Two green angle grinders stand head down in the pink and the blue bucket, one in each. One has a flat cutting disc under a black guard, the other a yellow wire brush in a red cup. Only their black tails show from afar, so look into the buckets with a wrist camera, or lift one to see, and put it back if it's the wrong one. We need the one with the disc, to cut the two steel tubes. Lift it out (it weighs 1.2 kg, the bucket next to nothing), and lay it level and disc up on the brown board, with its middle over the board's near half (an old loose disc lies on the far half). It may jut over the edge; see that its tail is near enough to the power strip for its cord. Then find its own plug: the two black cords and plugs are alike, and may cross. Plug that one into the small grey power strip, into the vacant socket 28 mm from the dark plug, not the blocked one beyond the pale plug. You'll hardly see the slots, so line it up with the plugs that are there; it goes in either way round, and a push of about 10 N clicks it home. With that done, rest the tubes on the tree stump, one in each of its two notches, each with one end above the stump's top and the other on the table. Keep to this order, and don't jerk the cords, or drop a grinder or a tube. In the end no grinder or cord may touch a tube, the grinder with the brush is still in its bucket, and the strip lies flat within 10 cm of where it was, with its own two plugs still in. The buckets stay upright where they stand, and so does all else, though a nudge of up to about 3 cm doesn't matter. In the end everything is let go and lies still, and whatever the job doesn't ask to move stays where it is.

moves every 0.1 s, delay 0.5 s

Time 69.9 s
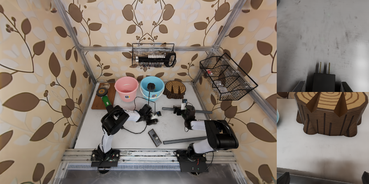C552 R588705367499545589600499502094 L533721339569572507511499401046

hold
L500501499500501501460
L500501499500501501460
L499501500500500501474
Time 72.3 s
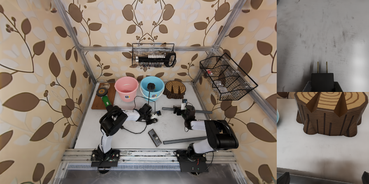C552 R588705367499545589600499502094 L532717338568573506512497401025

hold
hold
hold
hold
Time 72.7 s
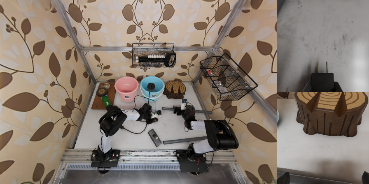C552 R588705367499545589600499502094 L532717339569572506512497401025

L499493499497497501490
L498486498494494503490
L494481492489488505490
L488479487485484507490
L484482480481482509490
L481487477479480511490
L479490476477479513490
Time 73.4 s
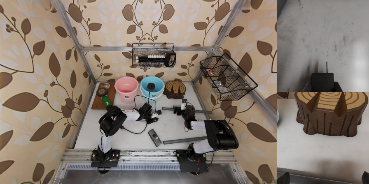C552 R588705367499545589600499502094 L533715339568573507513497401025

L477491476477479513490
L477491476477479513490
L477490475477479513490
L477491475477479513490
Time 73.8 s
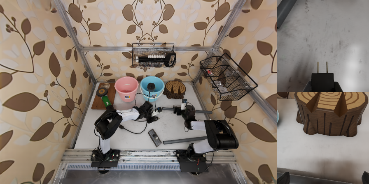C552 R588705367499545589600499502094 L531707336565576507527486405025

L477491474477478513490
L477492475477478513490
L478493476477478514490
L480494477477479514490
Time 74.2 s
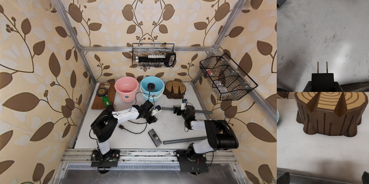C552 R588705367499545589600499502094 L527702331556583503546472416025

L481496477477479514490
L482499477477479514490
L482502476476479514490
L484504477475480514490
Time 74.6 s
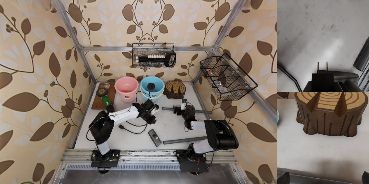C552 R588705367499545589600499502094 L523697325549587497564462433025

L486507477474480514490
L488511479473480514490
L488513480473479515490
L490514481473479515490
